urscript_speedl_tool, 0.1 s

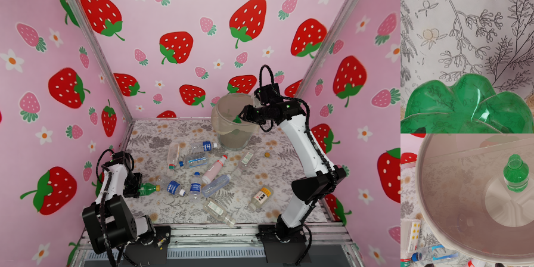R 206 539 546, -33 73 60, 92 39 4, 47. L -315 793 293, 2 100 -2, -9 2 100, 57. Camera 883, -1 77 64, 100 1 0

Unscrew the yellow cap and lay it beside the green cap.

speedl(in_tool([-0.063, -0.007, -0.020, 0.10, -0.11, 0.06]), a=5) # right
rq_move(114) # right
speedl(in_tool([-0.004, 0.052, -0.132, -0.22, 0.04, 0.02]), a=5) # left
rq_move(118) # left
